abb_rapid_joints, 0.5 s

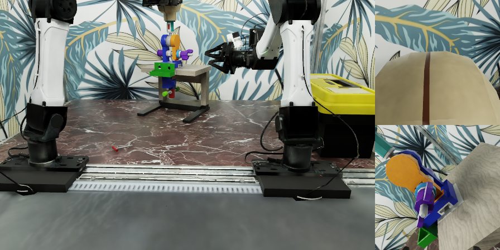R joints 6 108 61 45 -60 44, 455 -111 230, 40 91 -2, 62 -29 -73, 48. L joints -30 103 108 -15 -6 -2, 491 39 424, 89 -41 -18, -41 -91 1, 90. Camera -658 -73 354, 95 4 -32, 4 -100 0
T_ROB_R: MoveAbsJ [6.2,107.9,60.8,44.7,-60.1,43.7], vmax, fine, tool0;
T_ROB_R: g_MoveTo 48.0;
T_ROB_L: MoveAbsJ [-30.2,102.6,107.6,-14.6,-6.3,-1.7], vmax, fine, tool0;
T_ROB_L: g_MoveTo 89.8;

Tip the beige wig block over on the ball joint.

T_ROB_R: MoveAbsJ [7.7,104.2,63.3,40.8,-59.7,61.3], vmax, fine, tool0;
T_ROB_R: g_MoveTo 47.9;
T_ROB_L: g_MoveTo 89.9;
